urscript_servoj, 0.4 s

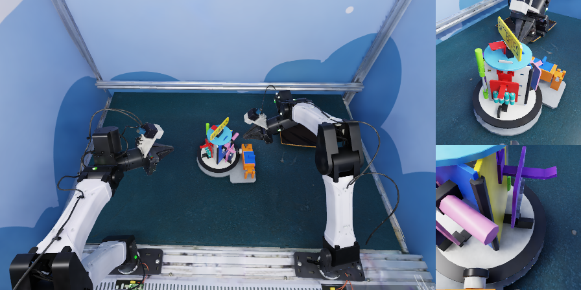R joints 14 132 103 -49 -57 -76, 436 -69 95, -6 84 -54, 100 7 -1, 0. L joints 3 60 38 -13 53 29, 289 189 222, 54 -77 -35, -81 -58 1, 0. Camera -123 27 847, 57 2 -82, 2 -100 0
servoj([0.2418, 2.3111, 1.8003, -0.8610, -0.9900, -1.3210]) # right
rq_move(255) # right
servoj([0.0530, 1.0437, 0.6615, -0.2251, 0.9171, 0.4992]) # left
rq_move(255) # left

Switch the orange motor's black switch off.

servoj([0.2481, 2.3170, 1.7448, -0.7836, -0.9780, -1.2995]) # right
